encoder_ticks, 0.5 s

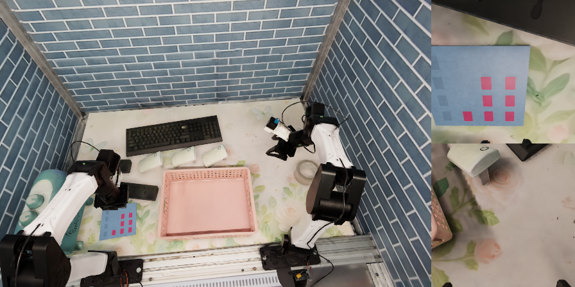R joints -17 97 79 -60 -40 -72, 361 -297 161, 33 58 -75, 87 -50 0, 73. L joints -8 77 56 -72 1 -13, 197 274 101, -4 0 -100, 8 -100 0, 23. Camera -119 -46 904, 57 -4 -82, -9 -100 -1
1859,3148,2952,1364,1589,1227,73,1951,2920,2688,1232,2056,1898,23

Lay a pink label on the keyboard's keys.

1859,3148,2952,1364,1589,1227,73,1923,2890,2665,1249,2048,1872,24
